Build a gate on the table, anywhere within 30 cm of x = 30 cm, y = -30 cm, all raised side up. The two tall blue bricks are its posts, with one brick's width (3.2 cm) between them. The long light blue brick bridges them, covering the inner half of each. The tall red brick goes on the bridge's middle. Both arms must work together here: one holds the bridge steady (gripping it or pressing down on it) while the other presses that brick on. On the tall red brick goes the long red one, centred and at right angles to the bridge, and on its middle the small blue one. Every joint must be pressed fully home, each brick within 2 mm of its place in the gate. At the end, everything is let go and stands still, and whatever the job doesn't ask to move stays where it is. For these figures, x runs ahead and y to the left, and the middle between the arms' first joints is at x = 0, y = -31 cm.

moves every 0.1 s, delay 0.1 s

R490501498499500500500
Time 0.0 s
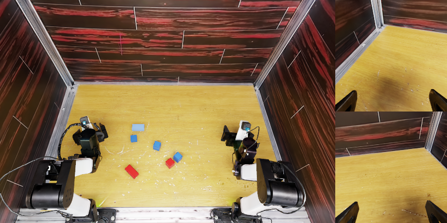C557 R587716370505526596599508493093 L412720367462540583592506539092

R479501496498500500500
R466502494492501501500
R463501491488503502500
R475501492488506502500
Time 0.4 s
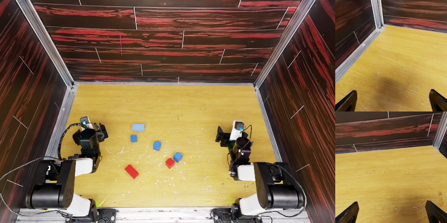C557 R578716369501530595600507497093 L412720367462540583592506539092

R478505493484508502492
R476511491479509502492
R477510490480508502500
R477509488480508502495
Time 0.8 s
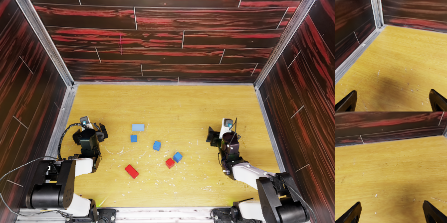C557 R565716367500543590600509496086 L412720367462540583592506539092

R476512486477509502495
R478510487480508501500
R476509487479508501500
R476514485477509500500
